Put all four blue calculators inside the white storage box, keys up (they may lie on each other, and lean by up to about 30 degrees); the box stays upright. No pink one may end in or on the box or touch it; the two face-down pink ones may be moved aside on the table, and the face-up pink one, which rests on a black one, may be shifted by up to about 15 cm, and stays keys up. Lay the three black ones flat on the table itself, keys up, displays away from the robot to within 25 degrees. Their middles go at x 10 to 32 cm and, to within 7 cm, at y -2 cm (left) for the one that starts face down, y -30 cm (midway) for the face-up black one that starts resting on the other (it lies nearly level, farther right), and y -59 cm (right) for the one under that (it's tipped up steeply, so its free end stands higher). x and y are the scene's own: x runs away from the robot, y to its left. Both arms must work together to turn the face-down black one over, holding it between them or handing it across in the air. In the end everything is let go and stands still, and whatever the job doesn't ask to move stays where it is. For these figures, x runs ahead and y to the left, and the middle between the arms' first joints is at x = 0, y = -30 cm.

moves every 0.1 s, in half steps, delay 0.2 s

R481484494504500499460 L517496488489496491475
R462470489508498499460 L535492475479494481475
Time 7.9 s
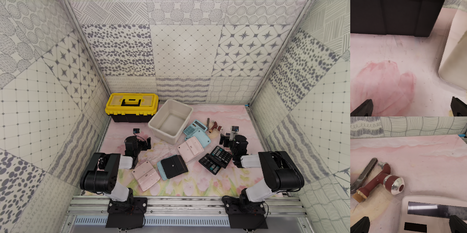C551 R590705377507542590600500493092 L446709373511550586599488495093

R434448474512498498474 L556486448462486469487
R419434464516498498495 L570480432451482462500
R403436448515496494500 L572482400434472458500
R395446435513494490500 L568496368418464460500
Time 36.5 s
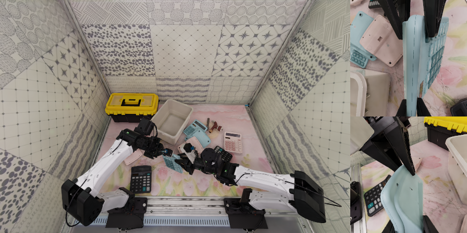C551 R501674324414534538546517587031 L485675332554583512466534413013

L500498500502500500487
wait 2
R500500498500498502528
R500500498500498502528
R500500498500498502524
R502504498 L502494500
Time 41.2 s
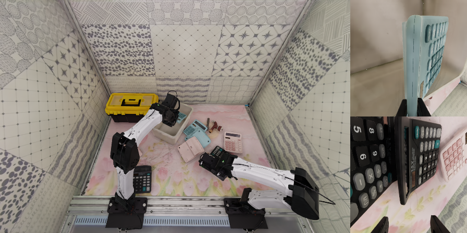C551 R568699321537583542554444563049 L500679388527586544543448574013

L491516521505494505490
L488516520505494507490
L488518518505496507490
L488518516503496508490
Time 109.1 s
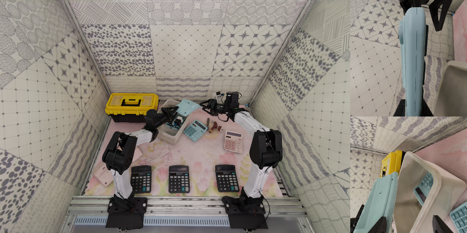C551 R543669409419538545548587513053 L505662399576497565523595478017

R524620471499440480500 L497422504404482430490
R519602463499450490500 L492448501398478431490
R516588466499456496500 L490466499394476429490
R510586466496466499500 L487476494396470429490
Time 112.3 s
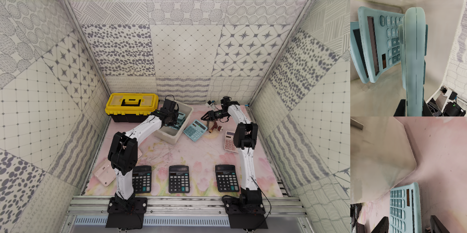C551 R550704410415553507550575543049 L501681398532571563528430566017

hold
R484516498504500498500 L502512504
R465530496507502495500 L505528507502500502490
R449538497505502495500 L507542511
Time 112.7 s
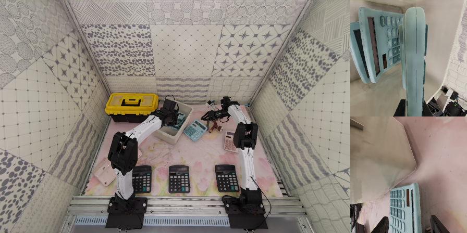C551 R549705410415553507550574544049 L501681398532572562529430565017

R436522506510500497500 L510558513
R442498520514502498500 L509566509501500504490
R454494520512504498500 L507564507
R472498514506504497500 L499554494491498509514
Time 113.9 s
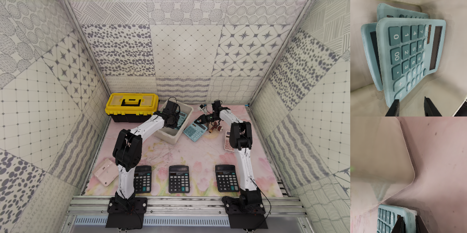C551 R537715411416554508551573546015 L501691396527580554534440572035

R500498502502500498486 L478506452485498510500
R513486494 L478488452485498508500
R528472486 L480464456489498507500
R543458476 L483446466491498505500
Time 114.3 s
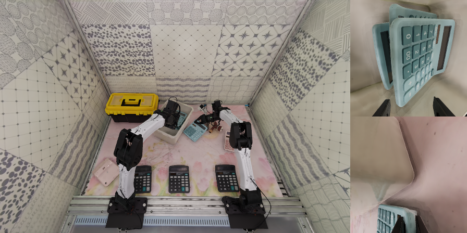C551 R537715411416554509551573545015 L500692395525583550536444575051

R552442469 L486436472495498505500
R561414474499506496490 L475442463493496505500
R562390478498510496490 L459454451491494507500
R567370473495516491490 L450460444491494507528
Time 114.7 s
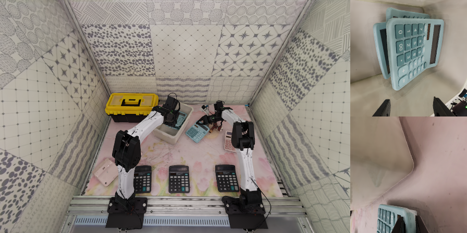C551 R542713408417555508552573544015 L499683393525583550536445575051

R574360464490520487490 L447458448493492507528
R577360458486526482490 L443458449495492507515
R577362454481530480490 L437462450493490507500
R565366453481534480490 L408474445489484509500
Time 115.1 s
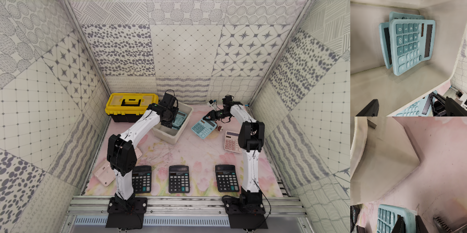C551 R552696406420559514559570540015 L496673388525583550536444574079

R552368451482536482490 L383484441483478512500
R530380454482536486490 L346512451479466511500
R513388460485536490490 L324536464477458509500
R498402466485536492490 L323546475484454504500
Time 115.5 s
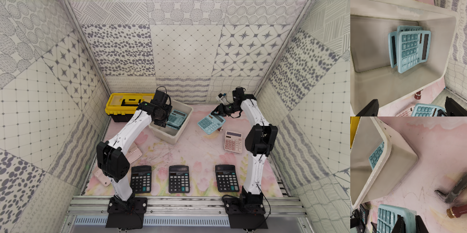C551 R561678401429567522571566527015 L485664383522582553531443576079

R486410470487534496490 L340542478494456499500
R468414474488534498490 L378524479505464495500
R461414477490534499490 L404504488517470494500
R454420484490540501490 L447500495515482494500
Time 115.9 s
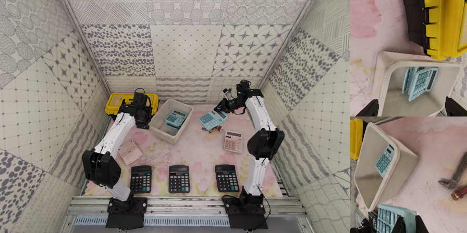C551 R561665398436572528577563512015 L457668381508585552513447584079

R448426489490544501490 L475504497507490495500
R443448497488548502490 L496512499
R439462512488550500490 L501520494496496497500
R437482524490552499490 L501522490494496499500
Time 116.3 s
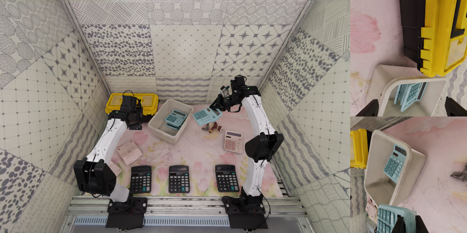C551 R552657395442575532578562495015 L447665381504580560505439579079

R432496537492556499490 L498524488494496499500
R416532549492564497490 L499520490494496499500
R397554564493572495490 L497512492
R380562566504578498490 L499502496
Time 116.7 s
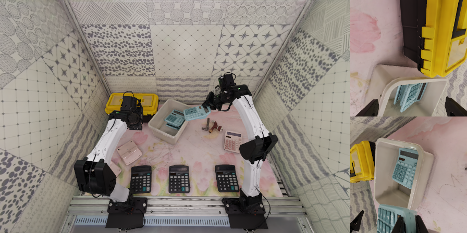C551 R540654395450578538576560476015 L447667381504580560504440580079

R372556567516580498490 L498502496
R404564555518572496490 L499502496
R438574550515562492490
R478572545511548491490
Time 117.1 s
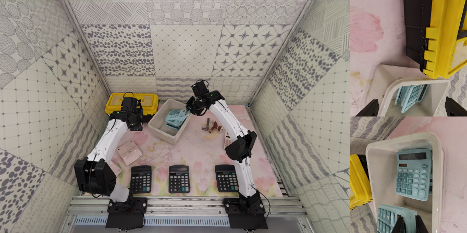C551 R517667399466582546570554454015 L447668380504581559502441581079

R501568540508538487490
R510540533509528491490
R512518527509520495490
R505504522510514499490
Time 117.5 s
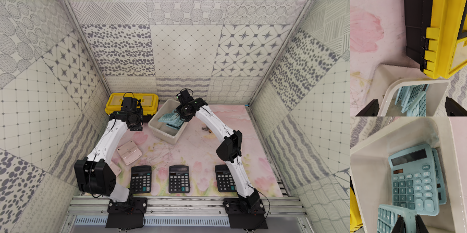C551 R510680401481584550565550442015 L447668380504581559502441581079

R500498518510510499490
R500498516508508499490
R500498516508508499490
R500500514508506499490
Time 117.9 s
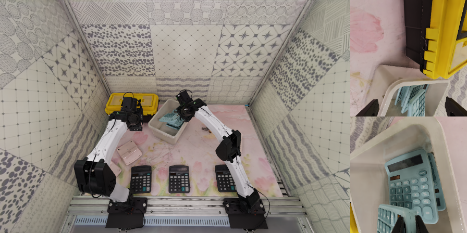C551 R511682402484584552563549440015 L447668380504581559502441580079

R497498510506504501490
R499498506
hold
hold
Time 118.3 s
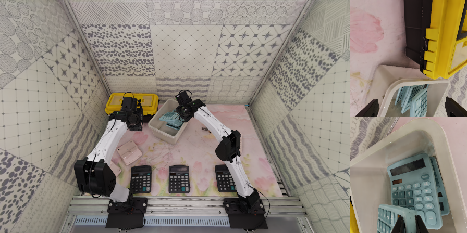C551 R511682404486582555561551439015 L447668380504581559502441581079

R502496498
R502494498
R502492498
R502492498
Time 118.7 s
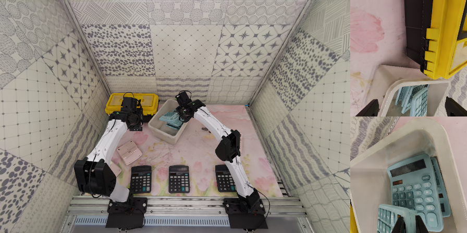C551 R511683404486582555561551439015 L447668380504581559502441581079

R502492498
R502492498
R502490498
R502490498
R500490498
R500490498
R502490498
R502490498
R500492498
R500494500
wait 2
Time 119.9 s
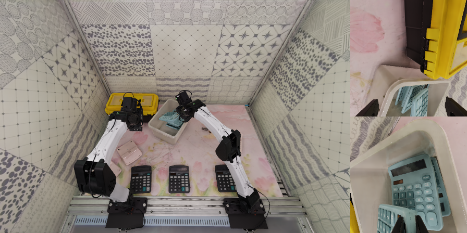C551 R511682404486582556561552440015 L447668380504581559502441581079

hold
R504516514500500502490
R506528529502502504490
R509542541503504508490
R511552551503504508490
R511554553505504507490
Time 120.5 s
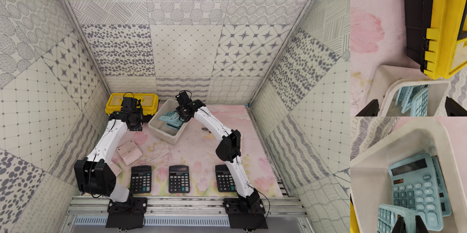C551 R511683405485582555560552440015 L447668380504581559502441581079

R506552550505504507490
R499544520504502503514
R495526493502500502500
R493512491502500502518
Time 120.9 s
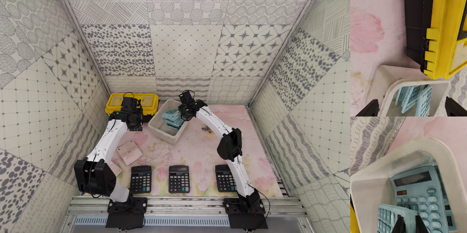C551 R514685411483579558556556439015 L447668380504581559502441581079

R490482499506500503507
R496478488
R500482472
R502466467
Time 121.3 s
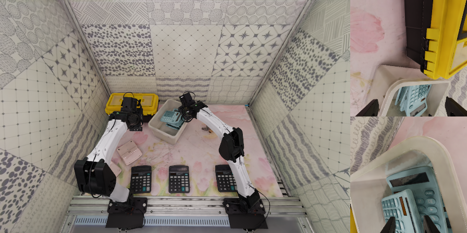C551 R514686410482578559555558440033 L447668380504581559502441581079

R503450473
R516434484
R531426488495504495500
R579444488491512493540
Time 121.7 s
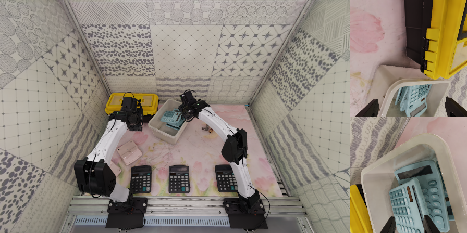C551 R513677407480577561554561442034 L447668380504581559502441581079

R620478489485518492540
R658530488476524489528
R668530488477528493508
R644514487486524498500
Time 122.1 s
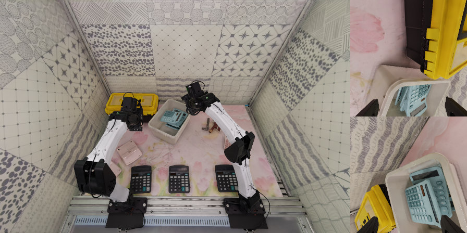C551 R523661406481574564550563441074 L447668380504581559502441581079

R617500487494520501500
R589502488496514502500
R570506493498512502500
R538514501498506502500
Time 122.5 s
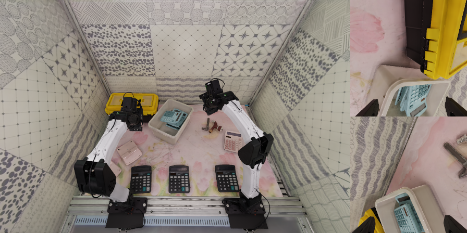C551 R548660403492578562540560431080 L447668380504581559502441581079

R519522504
R505526505
R501528506
R503528506
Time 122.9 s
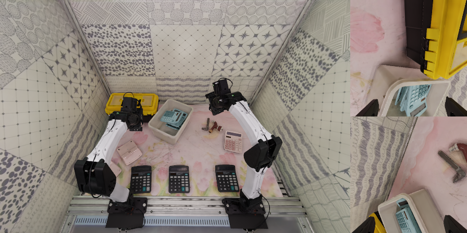C551 R554657402492577564537561430080 L447668380504581559502441581079

R503528506
R502526504
R503520506
R503516506
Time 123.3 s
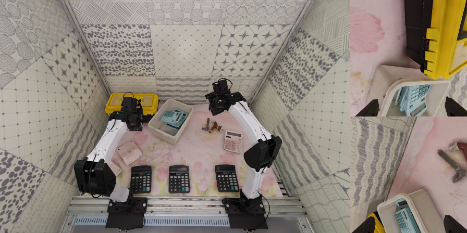C551 R554658402492577563537561430080 L447668380504581559502441581079

R501514504
R501514504
R498514502
R498512502
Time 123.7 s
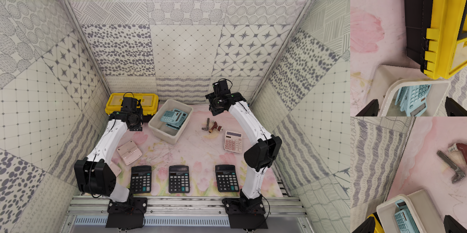C551 R555659402492577563536561430080 L447668380504581559502441581079

R500510502
R500504500
hold
hold
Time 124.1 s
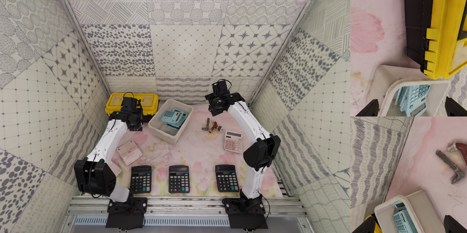C551 R555661403493578562537560429080 L447668380504581559502441581079

hold
hold
hold
hold
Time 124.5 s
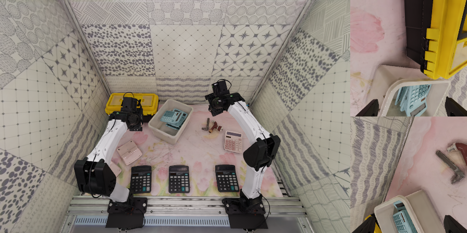C551 R555661403493578562537560429080 L447668380504581559502441581079

hold
hold
hold
hold
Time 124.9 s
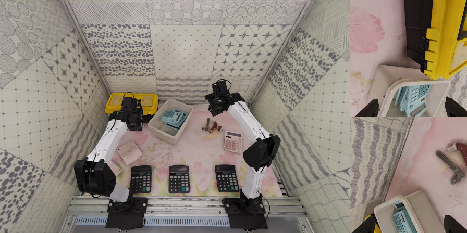C551 R555661403493578562537560429080 L447668380504581559502441581079

hold
hold
hold
hold
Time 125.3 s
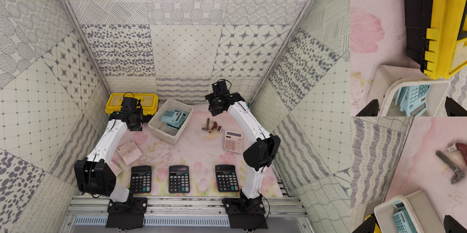C551 R555661403493578562537560429080 L447668380504581559502441581079

done
